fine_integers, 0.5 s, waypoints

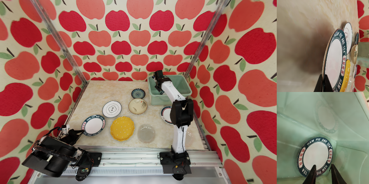R 531 -280 159, 55 -35 -75, 35 -72 60, 27. L 162 364 64, 69 -39 -61, 42 -47 77, 5. Camera -53 -54 793, 63 0 -77, 0 -100 0
53068,-27961,15919,24299,7058,6259,2706,16230,36358,6430,21109,9611,6738,462

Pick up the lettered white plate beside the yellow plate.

52518,-26690,18119,24015,7315,6479,4206,17933,36371,8505,21281,8711,6285,0
